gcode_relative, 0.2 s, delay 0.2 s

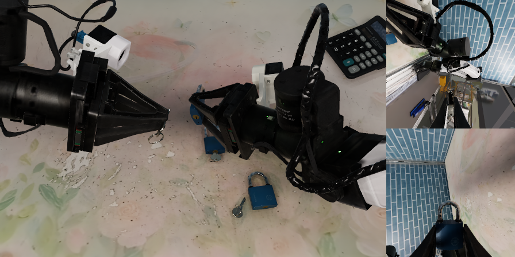R 275 -13 185, 53 79 -31, -13 -29 -95, 37. L 157 40 327, -2 -96 -28, 6 -28 96, 9. Camera -117 -12 716, 56 2 -83, 2 -100 -1

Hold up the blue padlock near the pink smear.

T1 G91 G1 X-9.7 Y-5.9 Z17.9 A7.6 B0.2 C-1.6 S0.0
T2 G91 G1 X3.2 Y-9.5 Z-2.9 A0.2 B-0.1 C0.2 S2.6
